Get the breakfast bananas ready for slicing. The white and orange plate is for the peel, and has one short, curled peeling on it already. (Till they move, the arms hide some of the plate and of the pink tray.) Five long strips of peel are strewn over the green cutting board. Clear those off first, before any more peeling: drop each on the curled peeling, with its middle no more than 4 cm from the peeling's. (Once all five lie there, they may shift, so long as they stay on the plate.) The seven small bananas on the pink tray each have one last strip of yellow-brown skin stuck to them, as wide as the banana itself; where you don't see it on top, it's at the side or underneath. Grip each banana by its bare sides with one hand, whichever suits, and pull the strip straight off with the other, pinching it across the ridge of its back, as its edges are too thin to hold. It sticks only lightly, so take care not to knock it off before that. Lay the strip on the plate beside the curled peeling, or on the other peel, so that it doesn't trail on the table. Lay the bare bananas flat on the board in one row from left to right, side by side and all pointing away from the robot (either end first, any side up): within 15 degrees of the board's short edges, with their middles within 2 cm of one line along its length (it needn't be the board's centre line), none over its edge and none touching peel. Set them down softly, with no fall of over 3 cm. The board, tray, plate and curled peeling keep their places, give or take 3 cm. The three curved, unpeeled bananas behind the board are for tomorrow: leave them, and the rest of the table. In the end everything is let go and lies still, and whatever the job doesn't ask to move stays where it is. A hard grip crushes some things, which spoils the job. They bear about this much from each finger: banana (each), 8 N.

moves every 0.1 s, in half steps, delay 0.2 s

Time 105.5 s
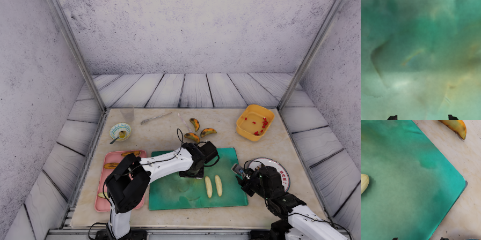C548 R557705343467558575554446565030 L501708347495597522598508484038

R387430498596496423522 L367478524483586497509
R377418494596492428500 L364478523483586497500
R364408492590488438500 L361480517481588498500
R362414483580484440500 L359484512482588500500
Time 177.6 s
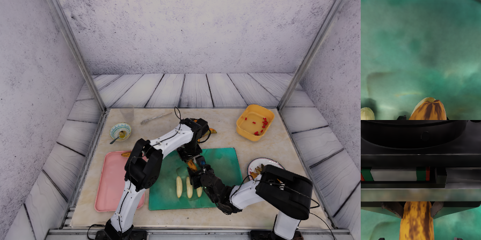C548 R512705355459534585590503543052 L508710363499600499591501541024

R502502499500500500481
hold
hold
hold
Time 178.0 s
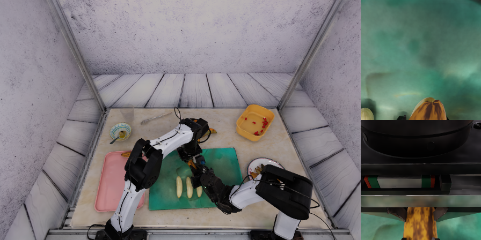C548 R511705355458533585590503543016 L508710363499600499591501541024

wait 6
R504486496
R505470491
R518460464
R531452440
R547464410 L496498502
R557486394 L496498502
R595502422489504492500
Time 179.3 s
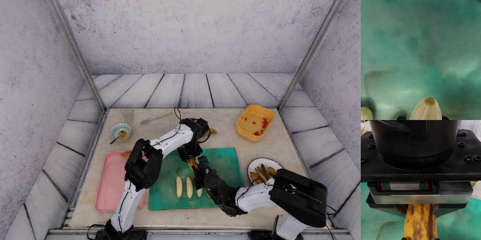C548 R515698348457532585590503544016 L509710363500600499591500541024

R631506457484508490500
R660506503479510486500 L483498484500506500500
R664518519473504482500 L469496469500514500500
R661540514467494474500 L444492441501530497500
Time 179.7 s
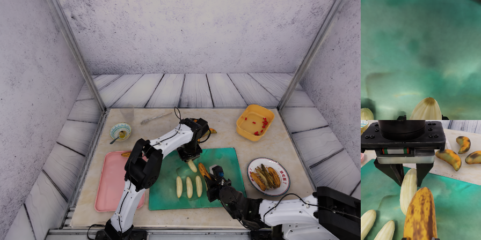C548 R533694340460533585591505541016 L508711362499600499591501541024

R652558496461484470500 L433482433506542495500
R641574473459474471500 L423480426507552492500
R629578458457468477500 L424482428509556491500
R611578445458462483500 L445506447509548491500
